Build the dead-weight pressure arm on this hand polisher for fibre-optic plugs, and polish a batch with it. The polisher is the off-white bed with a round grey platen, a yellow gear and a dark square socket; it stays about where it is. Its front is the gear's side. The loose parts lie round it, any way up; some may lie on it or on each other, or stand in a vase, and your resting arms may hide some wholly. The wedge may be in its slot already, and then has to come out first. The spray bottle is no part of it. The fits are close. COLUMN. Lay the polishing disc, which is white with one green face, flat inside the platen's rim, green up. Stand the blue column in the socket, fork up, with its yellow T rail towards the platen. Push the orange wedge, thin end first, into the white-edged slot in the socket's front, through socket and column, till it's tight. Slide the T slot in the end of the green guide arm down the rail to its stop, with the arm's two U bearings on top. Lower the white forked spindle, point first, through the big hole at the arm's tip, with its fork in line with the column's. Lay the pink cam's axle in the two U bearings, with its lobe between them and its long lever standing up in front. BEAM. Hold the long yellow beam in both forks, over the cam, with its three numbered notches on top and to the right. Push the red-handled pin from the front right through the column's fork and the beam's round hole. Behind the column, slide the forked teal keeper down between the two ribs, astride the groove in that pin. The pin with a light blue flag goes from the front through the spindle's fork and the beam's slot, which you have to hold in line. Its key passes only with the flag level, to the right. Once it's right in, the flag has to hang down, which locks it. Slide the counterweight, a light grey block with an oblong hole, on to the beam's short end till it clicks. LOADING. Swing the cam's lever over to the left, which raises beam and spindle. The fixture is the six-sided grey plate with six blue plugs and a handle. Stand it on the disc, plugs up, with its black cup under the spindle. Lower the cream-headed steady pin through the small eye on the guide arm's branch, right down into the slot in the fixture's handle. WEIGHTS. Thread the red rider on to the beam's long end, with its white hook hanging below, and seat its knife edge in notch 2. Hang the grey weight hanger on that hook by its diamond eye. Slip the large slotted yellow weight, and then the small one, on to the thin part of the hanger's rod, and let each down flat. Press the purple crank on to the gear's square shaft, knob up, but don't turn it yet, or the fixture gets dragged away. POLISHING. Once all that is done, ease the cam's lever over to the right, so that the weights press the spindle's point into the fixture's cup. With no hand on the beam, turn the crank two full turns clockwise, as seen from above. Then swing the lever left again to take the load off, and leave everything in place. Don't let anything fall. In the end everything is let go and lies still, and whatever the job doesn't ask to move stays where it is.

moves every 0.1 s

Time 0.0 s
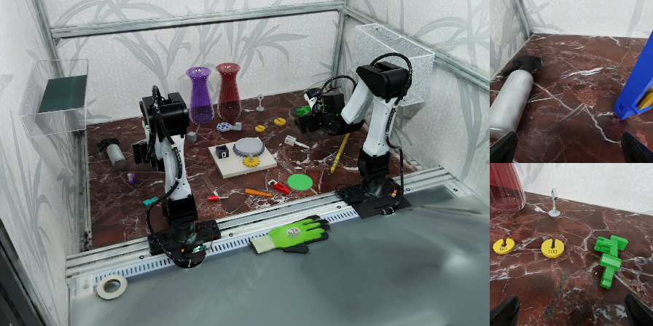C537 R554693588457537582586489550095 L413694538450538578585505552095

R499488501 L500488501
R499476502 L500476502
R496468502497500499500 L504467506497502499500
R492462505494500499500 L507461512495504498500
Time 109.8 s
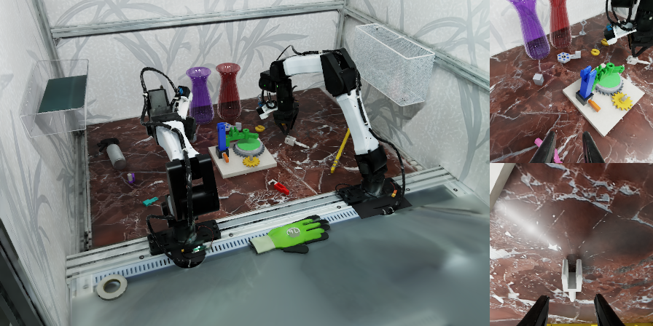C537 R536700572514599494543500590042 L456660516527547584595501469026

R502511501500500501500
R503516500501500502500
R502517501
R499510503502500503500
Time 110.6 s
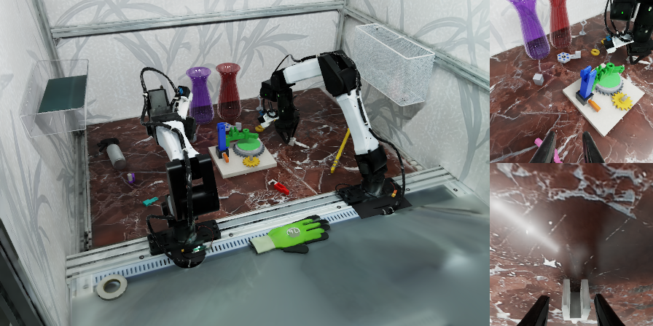C537 R537709571514599493543500590042 L456660516527547584595501469026

R498502504502500504500
R499501504502500504500
R500501503502500503500
R499501503502500504500
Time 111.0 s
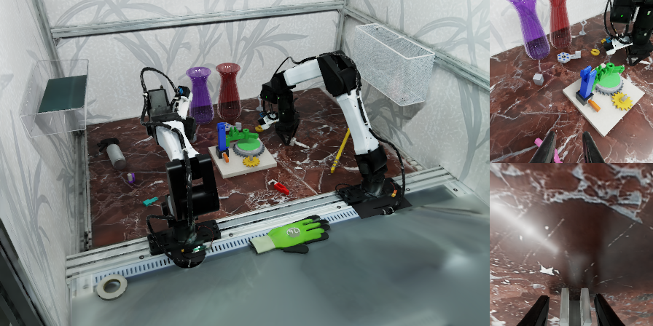C537 R538711571514599494543500591042 L456660516527547584595501469026

R498500503502500504500
R498497503502500504500
R497494504502500504500
R498494504501500503500
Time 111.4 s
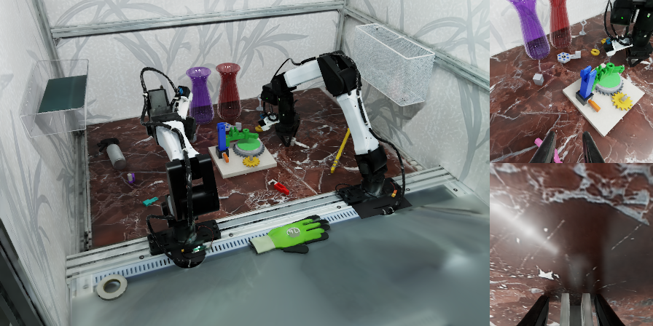C537 R538712571513599494542499591042 L456660516527547584595501469026

R498494504501500503500
R498494504501500503460
R498494504501500503460
R498495503501500502479
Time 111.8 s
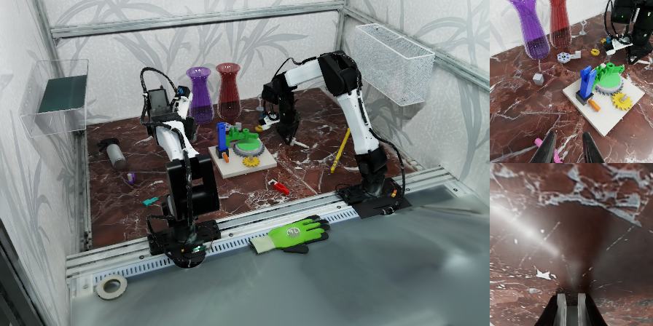C537 R538712571511599495543500591022 L456660516527547584595501469026

R498495501501500501479
R499497500501500501479
R499498500
hold
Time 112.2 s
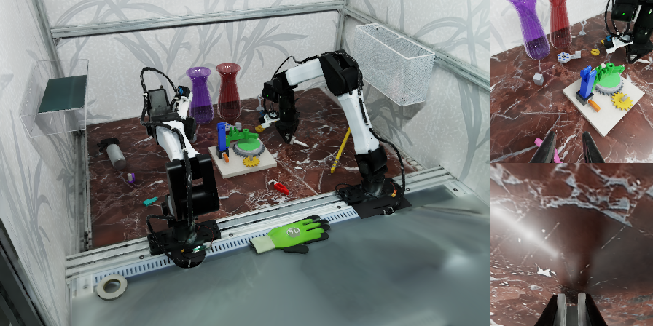C537 R537711572510599496543499591022 L456660516527547584595501469026

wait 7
R500496500
R499491501
R493471499500500505490
R487451498500499510490
R477441496500497518490
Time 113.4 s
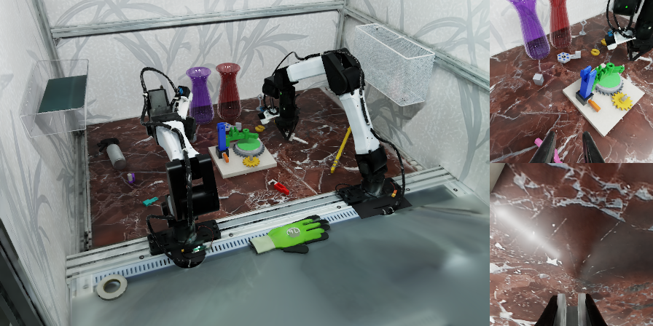C537 R535704572505600496542502591022 L456660516527547584595501469026

R471440494500496523490
R469448489498494525490
R469455487497493525490
R468457487498491526490
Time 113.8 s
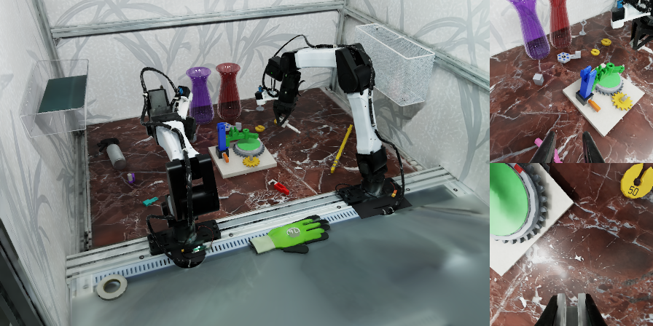C537 R527688569482598495537511592022 L456660516527547584595501469026

R466454488500491528490
R465455489501490529490
R463457490502489530490
R463464490502488529490
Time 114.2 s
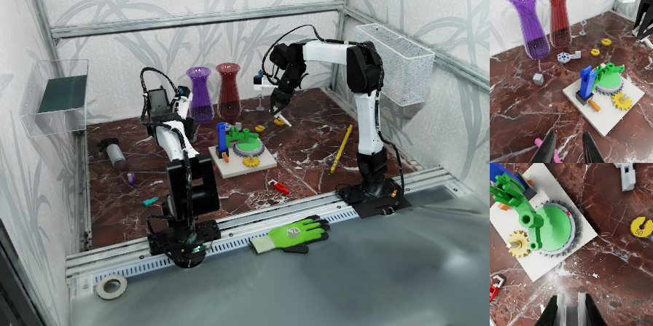C537 R519675565458591494526518595022 L456660516527547584595501469026

R462469490502487528490
R461471491502486529490
R461471492504485530490
R462472493505485530490
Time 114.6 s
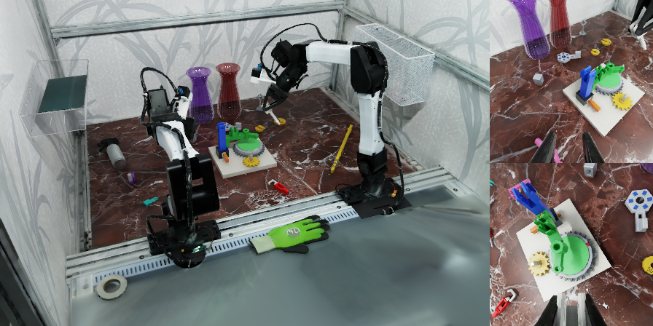C537 R511670562439578488511523597022 L456660516527547584595501469026

R462473493506485531490
R463475493507484531490
R463476492507483531490
R465476490508482531490
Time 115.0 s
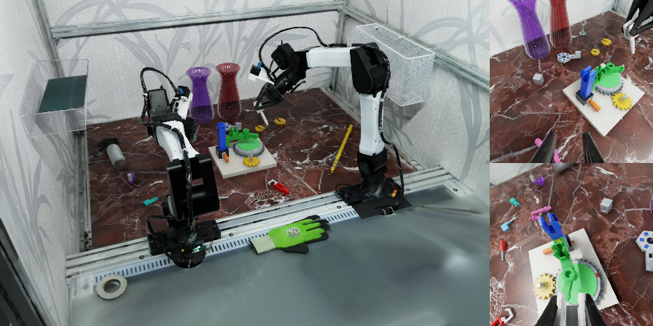C537 R504667560424563482494521598022 L456660516527547584595501469026

R468476488509481532490
R473479488509483529490
R478479489509484526490
R482479491508487521490
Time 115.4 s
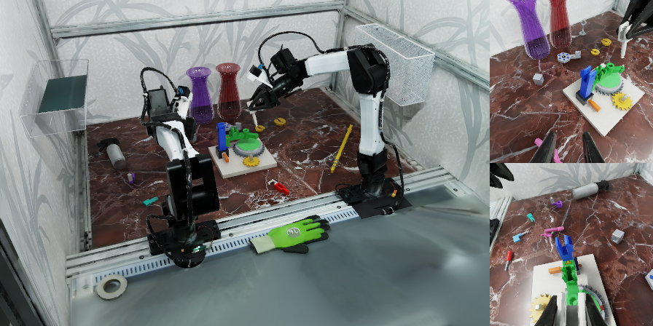C537 R499666557416548475480515597022 L456660516527547584595501469026

R485481492507489518490
R488486493506491515490
R491490493505491513490
R492492493505492512490
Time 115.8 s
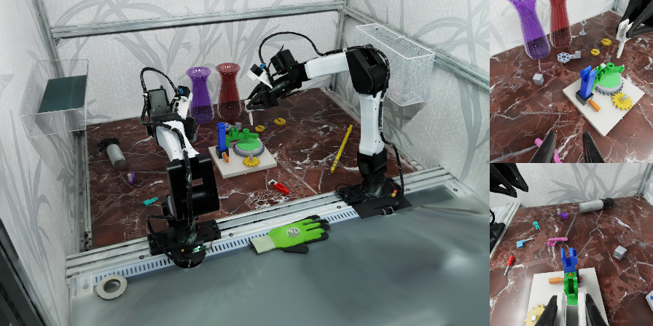C537 R497663555412538471471508595022 L456660516527547584595501469026

R492493493505492512490
R493498494504493510490
R493499495503494508490
R493501496503495507490
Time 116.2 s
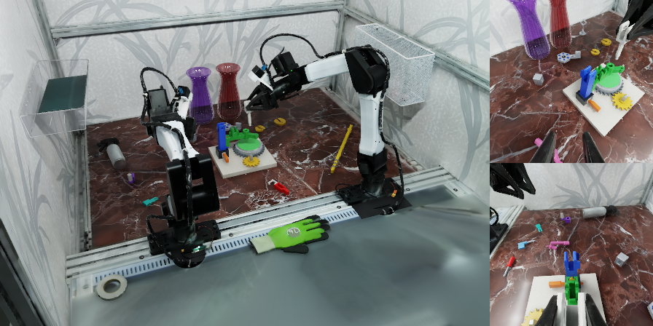C537 R496664554411534468468504595022 L456660516527547584595501469026

R493503497502496506490
R494503497502496505490
R494501498502496504490
R494500499501497504490
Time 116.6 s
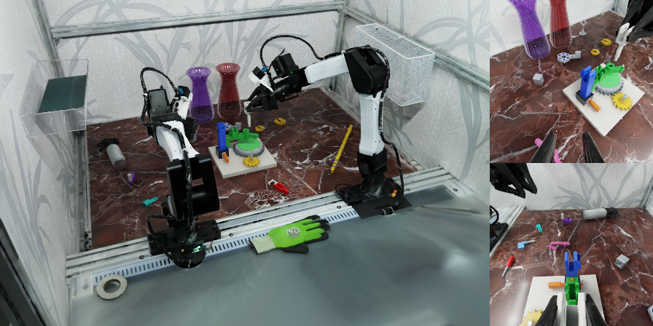C537 R496664553411533468467502594022 L456660516527547584595501469026

R494500499501497504490
R494501499501497503490
R494501498500497503490
R495502499500497502490
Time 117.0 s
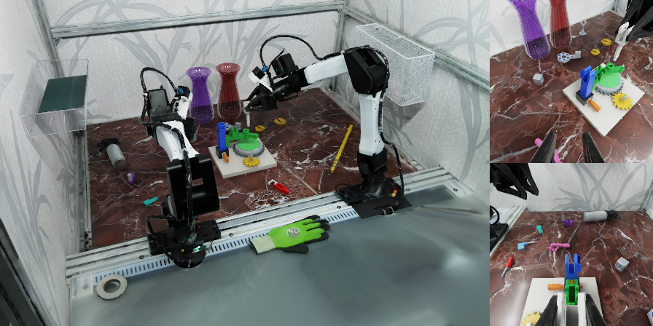C537 R495664553411532467465501594022 L456660516527547584595501469026

R496502500
R498500500
R499497501
R499496501
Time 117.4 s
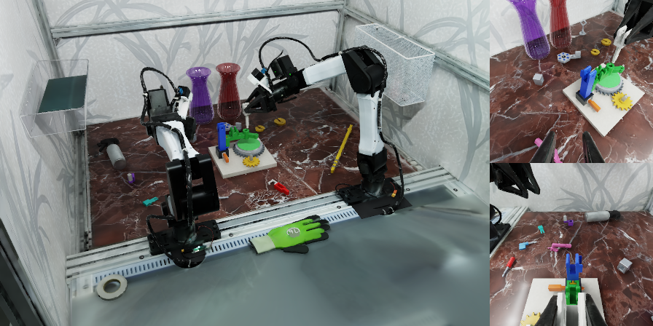C537 R495665553411531465464502593022 L456660516527547584595501469026

R499497501
R499497501
R499497501
R499498501
hold
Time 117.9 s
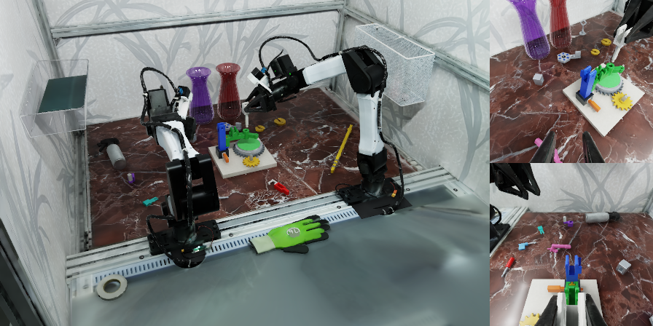C537 R495665553411531465464501593022 L456660516527547584595501469026

hold
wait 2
R501502502499501502490
R501503503498501503490
R502505502497501504490
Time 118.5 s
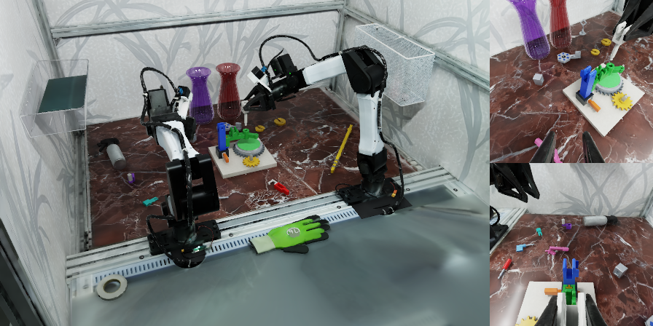C537 R494663554410528466464498593022 L456660516527547584595501469026

R504510500495500504490
R504511499494500502490
R503509500495500501490
R503506500496501500490
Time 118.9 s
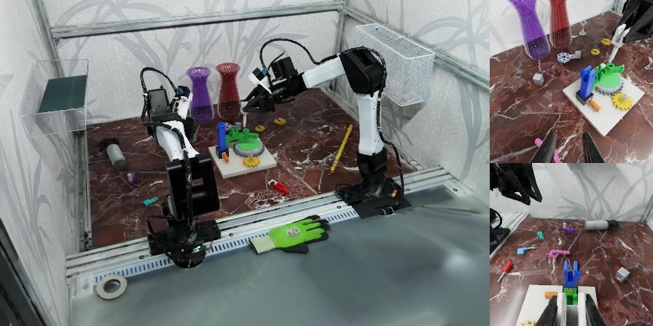C537 R494664553410525464463498593022 L456660516527547584595501469026

R504507500496501499490
R505509500496501498490
R505509500496501498490
R504508500497501498490
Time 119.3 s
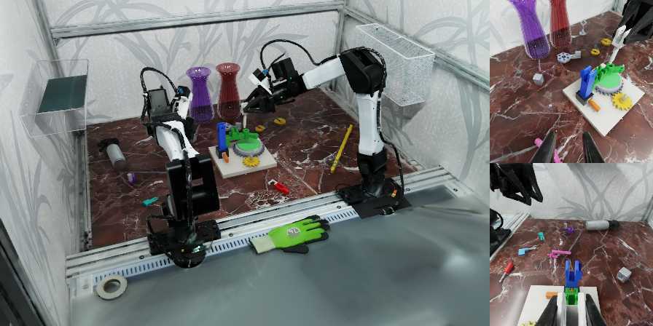C537 R494665552410524464463499593022 L456660516527547584595501469026

R503505501498501498490
R502502502
R501501501
hold
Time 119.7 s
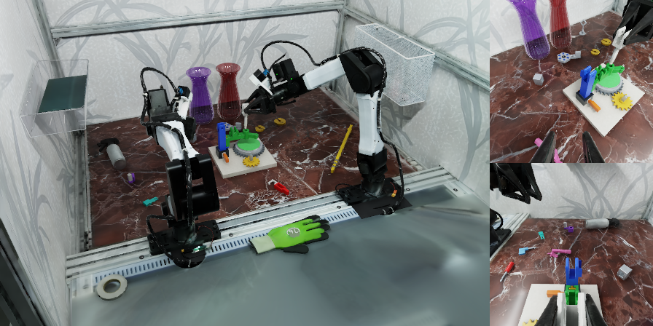C537 R495666553410524464463501593022 L456660516527547584595501469026

hold
hold
hold
hold
hold
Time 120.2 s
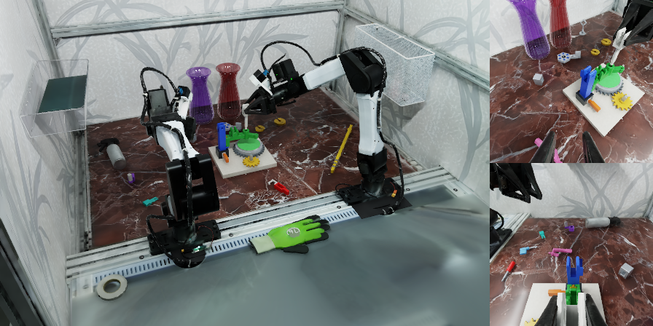C537 R495666553410525464463502593022 L456660516527547584595501469026

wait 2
R500500501
R500501501500501500490
R500502501
R500503501
R500504501
R500505501
R500506501
R500507501
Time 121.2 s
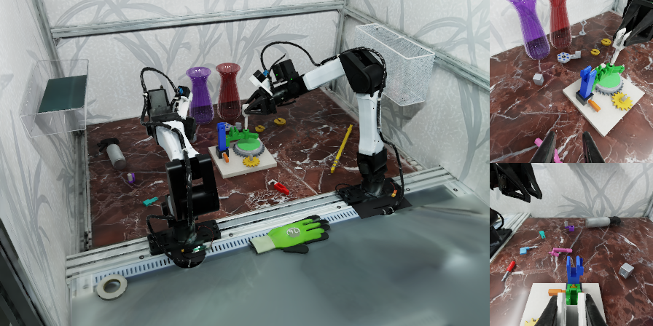C537 R495666553410525464463502593022 L456660516527547584595501469026

R500508501
R500508501
R500508501
R499508501
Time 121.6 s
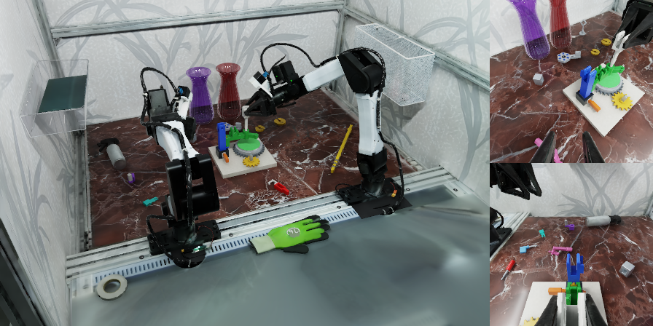C537 R495668553410525464463502593022 L456660516527547584595501469026

R499509501
R500509500
R500509500
R500508500
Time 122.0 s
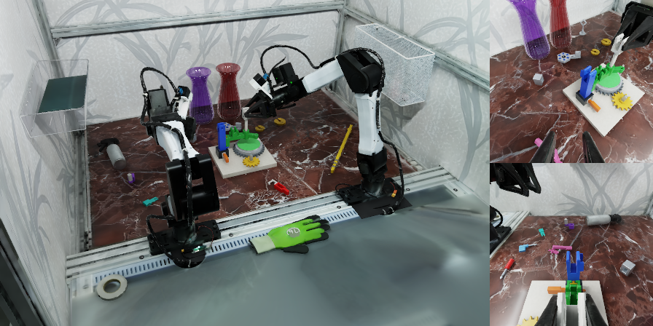C537 R495669553410525464463502593022 L456660516527547584595501469026

R499507501
R499506501
R499504500
R500503500
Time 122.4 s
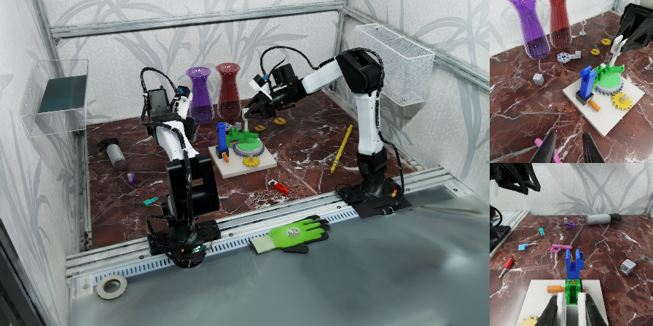C537 R495670553410525464463502593022 L456660516527547584595501469026

R500503500
R500503500
R500502500
hold
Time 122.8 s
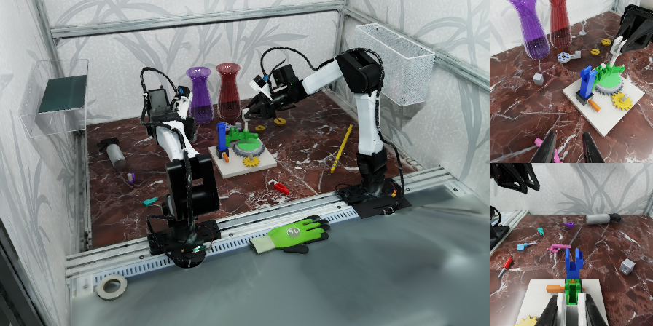C537 R495671553410525465464502593022 L456660516527547584595501469026

hold
hold
hold
R499505499
R499510499
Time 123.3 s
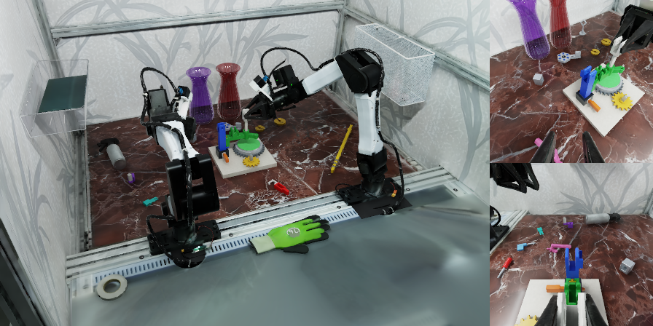C537 R495671553410525465464502593022 L456660516527547584595501469026

R499514499
R499516500
R499516500
R499516500
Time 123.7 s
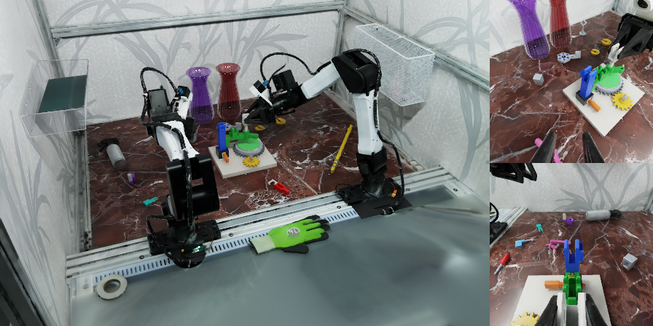C537 R495676553410525465465502593022 L456660516527547584595501469026

R499512500
R500510500
R500509500
R500510500
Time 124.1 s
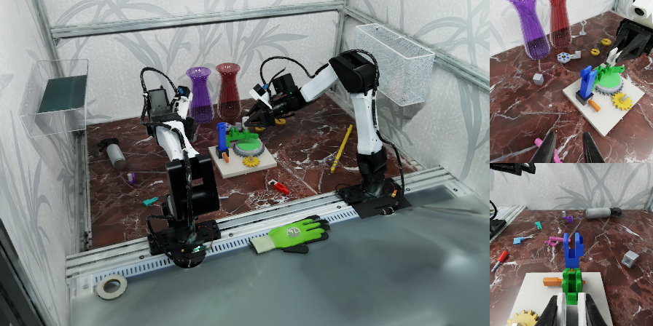C537 R495679553409524465465501594022 L456660516527547584595501469026

R499509500
R500508500
R500506500
R500506500
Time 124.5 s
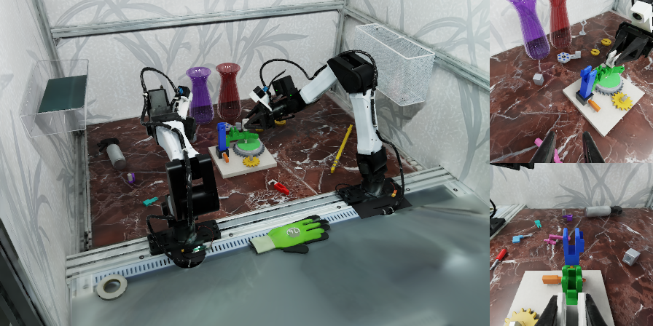C537 R495681553409524465465501594022 L456660516527547584595501469026

R500506500
R500505500
R500504500
R500503500
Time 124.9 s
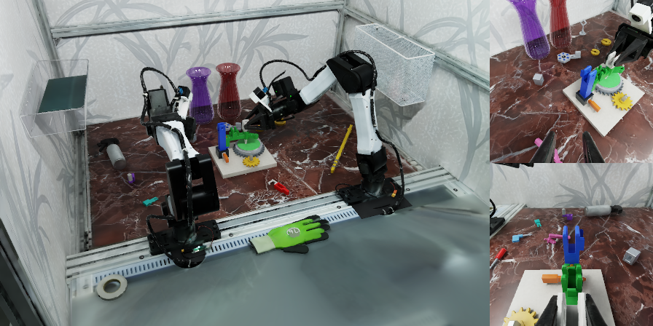C537 R495682553409524465465502594022 L456660516527547584595501469026

R500503500
R500503500
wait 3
R500501500500500500517 L499508504496497499507
R500501500500500500517 L498517507492493497507
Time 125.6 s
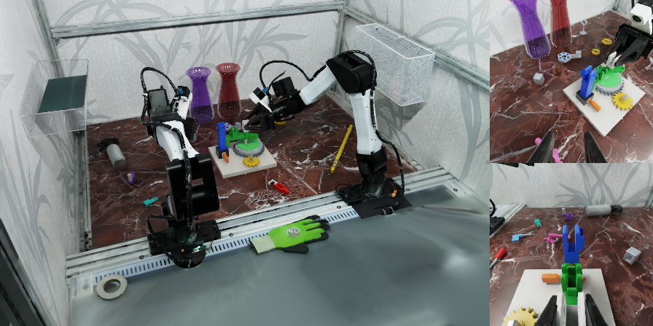C537 R495682553409525465465502594030 L456660516527548584595500469030

R505499503500500500515 L496529509488487496500
R511496506500501500500 L492538511485482496500
R519493508 L489542510484478497500
R526490510 L486542510484475498500
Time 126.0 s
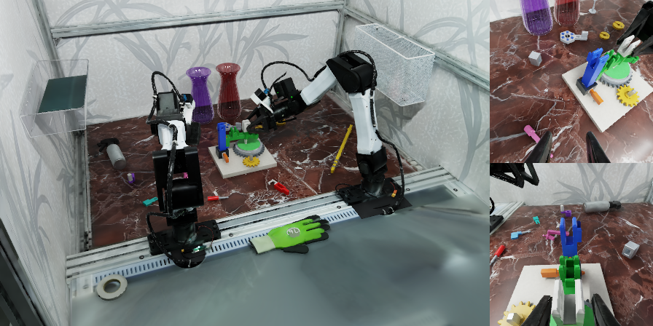C537 R497684555409526467467504594037 L457672519520561577598492481032

R533479510501502500500 L485538507487474500500
R537468507502504499500 L484534505489474502500
R535464503502504500500 L484526504493477503500
R534462500502507498500 L484525502494476504500
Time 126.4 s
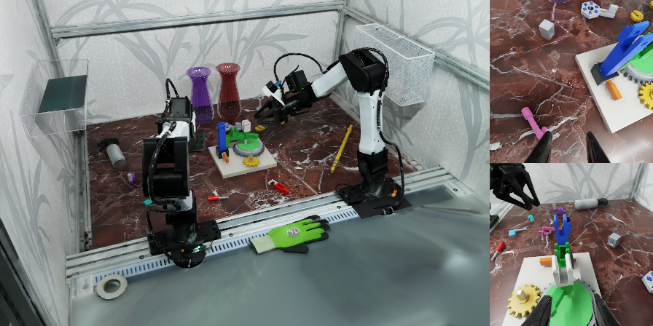C537 R507678560408528474474503596037 L456683520506571570600492500032

R535466498501511495500 L485527500494475505500
R530472497500511495500 L486523499495478505500
R532472498500514494500 L485524498497477506500
R534474498499517493500 L483523496498475508500
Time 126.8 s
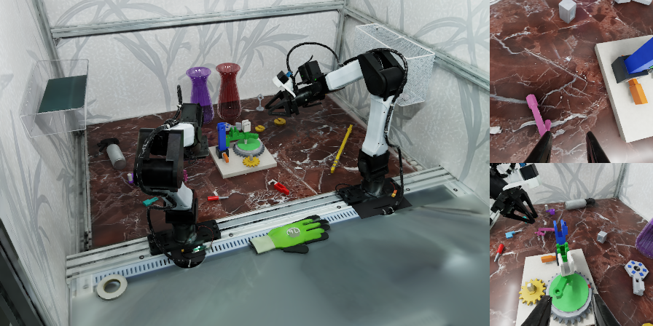C537 R517669560406533486486502599037 L455691519490576565598497518032

R529481498498515494500 L485519496499478508500
R531480497498517494500 L485517495502477510500
R535482496498519493500 L483515494505475512500
R529488496497515494500 L484512494504479510500
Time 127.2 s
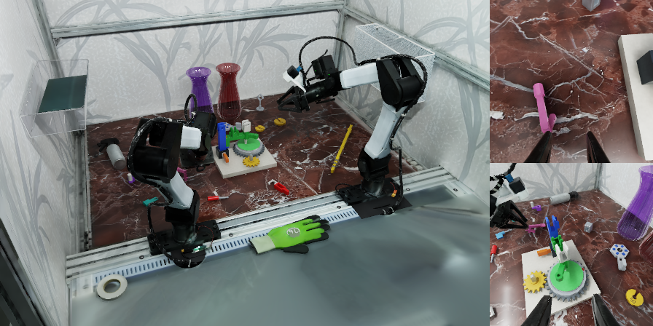C537 R526663559408538502503501600037 L455698517474575561594506533032

R532486495498517495500 L482509493507478511500
R535489494497519495500 L480506493510477513500
R544491490497523495500 L478511497511479514500
R545488489498525495500 L472514501511480514500
